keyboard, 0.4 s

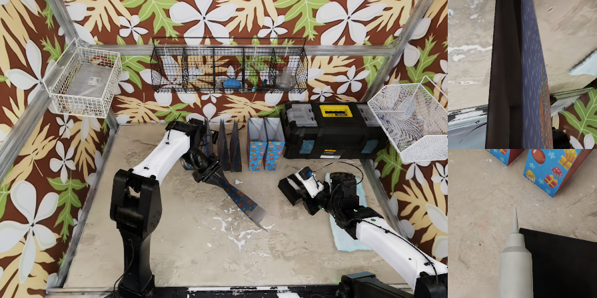R 268 762 424, -40 63 67, 79 -14 59, 17. L 0 709 425, 66 69 -28, 69 -44 57, 22. Camera 878, 0 78 62, 100 0 0

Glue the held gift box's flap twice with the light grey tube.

R> a10 s42 i5 q10 l2 x6 L> x3
